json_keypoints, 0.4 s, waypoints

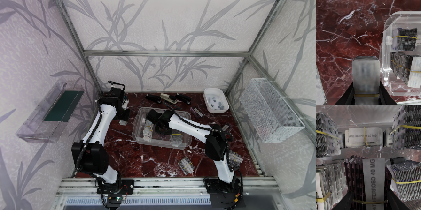R 301 30 102, 31 -5 -95, -19 -98 -2, 45. L 343 274 187, 30 -4 -95, -14 -99 0, 36. Camera -120 76 883, 63 -1 -77, -1 -100 1
{"right": {"points": [263.8, 35.0, 216.0, 307.3, 61.3, 102.6, 294.9, -2.2, 101.5]}, "left": {"points": [307.3, 279.1, 301.3, 339.0, 246.2, 186.8, 346.8, 302.1, 186.9]}}

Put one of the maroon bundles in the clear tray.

{"right": {"points": [264.3, 46.5, 167.5, 302.0, 53.2, 53.3, 299.1, 33.4, 53.0]}, "left": {"points": [307.4, 279.1, 301.4, 340.1, 252.9, 186.9, 346.1, 295.4, 186.9]}}
